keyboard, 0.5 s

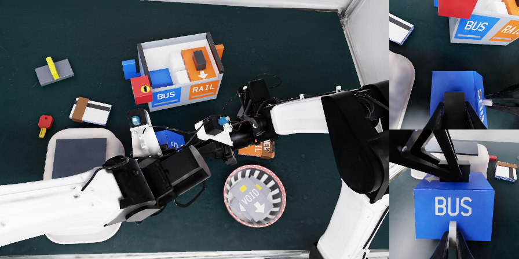R 53 673 271, -91 36 -22, -24 1 97, 8. L -28 629 249, 0 71 70, 96 -20 21, 22. Camera 714, 8 90 44, 100 -9 0

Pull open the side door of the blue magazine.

R> r26 w1 x3 L> d16 w3 k1 j2 x22
